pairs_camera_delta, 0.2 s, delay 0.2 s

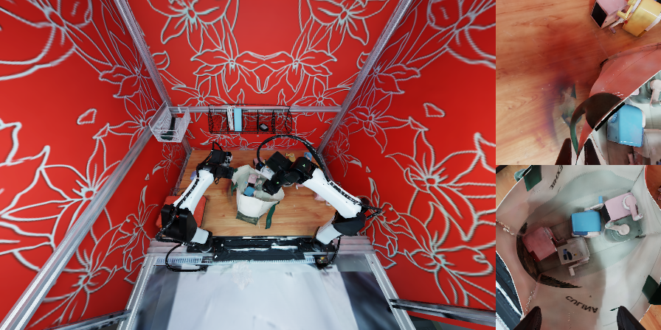R 100 103 693, -34 37 86, 60 -62 50, 61. L -108 49 844, 29 13 95, 94 16 -31, 10. Camera 879, 1 -64 -77

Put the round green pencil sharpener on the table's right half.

R: position x=-26 y=+8 z=+103 rotation rx=+6.8 ry=+3.7 rz=+2.3 grip=+1 | L: position x=-1 y=-2 z=+1 rotation rx=+0.4 ry=-0.4 rz=-0.1 grip=-10
